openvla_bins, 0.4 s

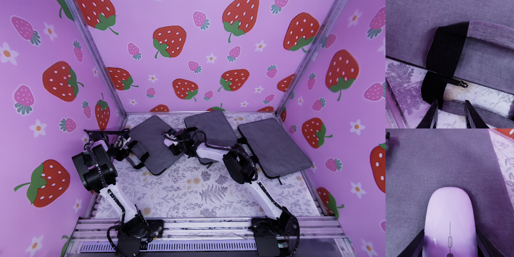R -120 102 1000, -58 1 82, 66 -58 47, 58. L -402 147 970, 23 20 95, 87 39 -30, 33. Camera 879, -1 -64 -77

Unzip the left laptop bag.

128 128 128 128 128 128 141 127 128 127 127 128 128 92
